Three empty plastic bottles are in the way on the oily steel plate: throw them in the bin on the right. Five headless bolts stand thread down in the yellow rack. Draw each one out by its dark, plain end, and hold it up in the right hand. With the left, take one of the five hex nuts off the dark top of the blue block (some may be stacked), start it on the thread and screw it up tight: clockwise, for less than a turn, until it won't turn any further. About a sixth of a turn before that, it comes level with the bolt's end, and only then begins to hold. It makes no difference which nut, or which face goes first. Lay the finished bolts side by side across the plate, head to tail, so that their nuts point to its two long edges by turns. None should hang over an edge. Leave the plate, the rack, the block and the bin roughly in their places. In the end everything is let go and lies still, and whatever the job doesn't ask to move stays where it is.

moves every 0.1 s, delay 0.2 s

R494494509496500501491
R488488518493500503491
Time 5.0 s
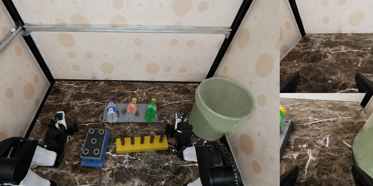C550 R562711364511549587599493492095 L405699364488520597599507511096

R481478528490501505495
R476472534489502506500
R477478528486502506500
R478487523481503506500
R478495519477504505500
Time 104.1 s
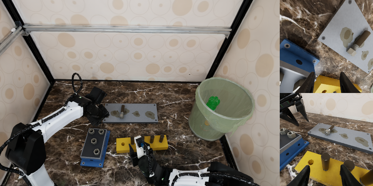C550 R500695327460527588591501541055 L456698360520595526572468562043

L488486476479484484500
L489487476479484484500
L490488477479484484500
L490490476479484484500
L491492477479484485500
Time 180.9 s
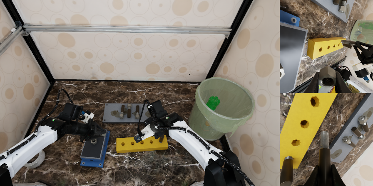C550 R519694346475589539445454570021 L462688336575564517559424527026

R466439527523488533500 L511469514504493481500
R465435526524487533500 L510467514505493481500
R469435523523489527500 L509470512506496486500
R468435524524488531500 L509470512505494484500
R469435525525486532500 L509469513505493482500
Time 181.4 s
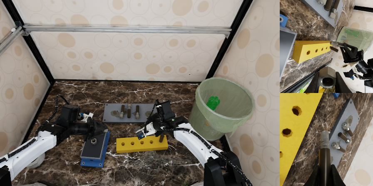C550 R516694351453579541455439566021 L464686339582551525541416536026

R468435526527484535500 L509468514504492479500
R470437523525486530500 L508469511505494483500
R469436522527484530500 L509465513506494482500
R469433521528482531500 L510463514507493481500
R473434518526484528500 L508468510507495485500
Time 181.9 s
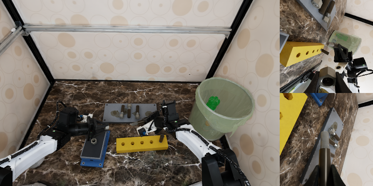C550 R512691356434562543466425556021 L466684343586539533523413544026

R474433518528483528500 L508468512506493484500
R474431516530480528500 L509467514506492483500
R472430516533477529500 L511468516505490481500
R474430515535476528500 L511468518505489480500
R478430509532480523500 L508469515506491484500
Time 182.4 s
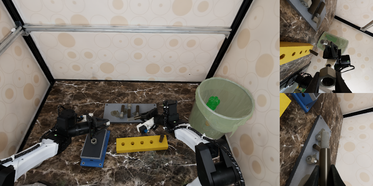C550 R507690361421545542475415546021 L467681345587528541506412547026

R483429503529484519500 L505469511508494488500
R487429500526487516500 L503470508509497491500
R485430501527485517500 L507472509508496490500
R483434502528483518500 L510475510507495489500
R482437503528483518500 L511476511506495489500
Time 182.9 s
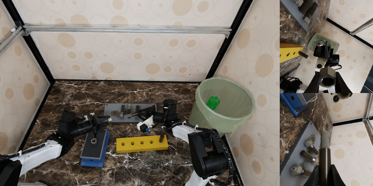C550 R503687365411527536484407532021 L469678349585517549490414549026

R483436502527484516500 L510475510506496490500
R484432499528486515500 L509473510507496491500
R484430497527486514500 L510472509508497492500
R484433496526487513500 L511472509509498493500
R483438495524487512500 L511471510509498493500
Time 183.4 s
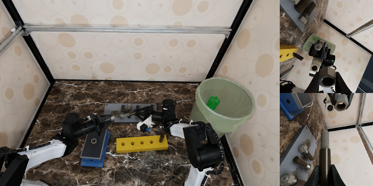C550 R499687366406517530490404525021 L472679352584514553482416551026

R485442495523489511500 L509469509510499493500
R488444496521490510500 L507466508511499493500
R491444497521492509500 L506465507511499493500
R493444498520492509500 L506465507511500494500
R493445498520492509500 L506466506511500494500
